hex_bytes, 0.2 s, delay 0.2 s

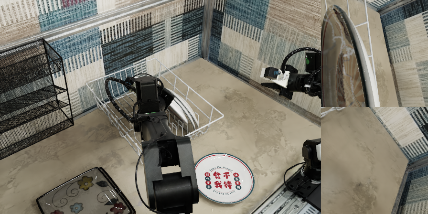R 361 680 909, -65 41 63, 25 -68 69, 22. L 12 677 828, 24 35 91, 53 -83 18, 6. Camera 910, 0 66 75, 100 -1 0

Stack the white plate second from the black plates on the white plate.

800800800800800800C1889786073283480D818FFF
